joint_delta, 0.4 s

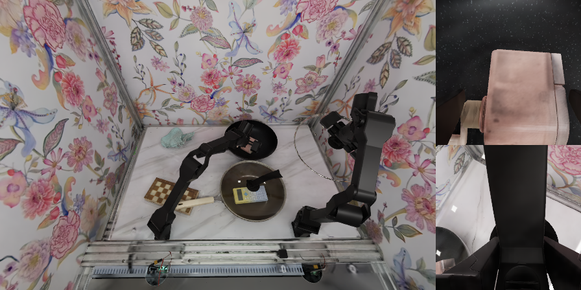R joints -19 74 106 -88 7 40, 235 -408 350, 49 -29 -82, -80 -53 -29, 28. L joints -43 140 115 -22 -3 -7, 470 -119 66, 54 -43 -73, -58 -81 5, 86. Camera -225 61 880, 64 -1 -77, -1 -100 -1

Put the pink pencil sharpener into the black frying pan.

R500500500500500500472 L522369430446497496500
